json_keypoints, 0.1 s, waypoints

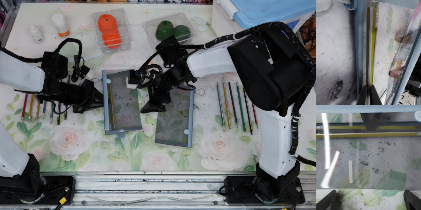R 287 28 14, -9 69 -72, 99 14 0, 90. L 271 145 15, 11 -80 -60, 11 -59 80, 6. Camera -119 -8 704, 48 -2 -88, 0 -100 2
{"right": {"points": [297.9, -54.3, 100.5, 232.2, 20.9, 14.2, 341.0, 35.9, 14.4]}, "left": {"points": [258.1, 240.6, 86.3, 272.5, 137.5, 25.3, 269.8, 152.7, 4.4]}}

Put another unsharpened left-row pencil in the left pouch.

{"right": {"points": [297.5, -54.3, 100.8, 231.9, 21.0, 14.5, 340.4, 36.0, 14.7]}, "left": {"points": [258.3, 240.5, 90.4, 274.3, 141.2, 24.2, 272.6, 153.4, 8.5]}}
